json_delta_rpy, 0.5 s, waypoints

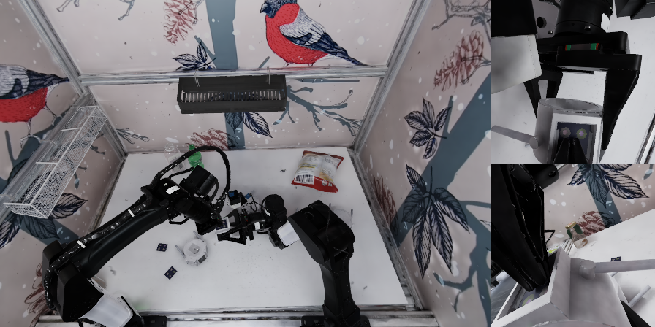R 260 34 146, -25 97 1, 84 22 -50, 78. L 258 43 197, 13 -40 -91, -93 -37 3, 5. Camera -97 -62 895, 65 2 -76, 0 -100 -3

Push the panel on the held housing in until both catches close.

{"right": {"position": {"x": -2.0, "y": 0.0, "z": -4.0}, "rotation": {"roll": -2.6, "pitch": 5.6, "yaw": 0.1}, "grip": 0.69}, "left": {"position": {"x": 0.0, "y": 0.0, "z": 30.0}, "rotation": {"roll": -0.4, "pitch": 0.0, "yaw": -1.0}, "grip": 0.06}}
